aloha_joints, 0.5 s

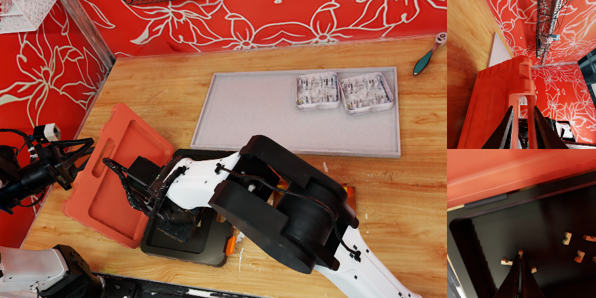R joints 69 123 87 -36 -1 -4, 170 133 21, 9 29 -95, 95 -30 0, 5. L joints 44 70 36 -44 82 -3, 250 309 195, 70 -70 -13, -1 -19 98, 32. Camera -92 -191 705, 53 32 -79, 19 -95 -26
[0.766, 1.217, 0.627, -0.772, 1.432, -0.061, 0.34, 1.210, 2.149, 1.513, -0.629, -0.024, -0.076, 0.05]

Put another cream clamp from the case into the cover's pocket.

[0.766, 1.217, 0.627, -0.772, 1.432, -0.061, 0.35, 1.017, 1.555, 1.003, -0.732, -0.159, -0.461, 0.00]
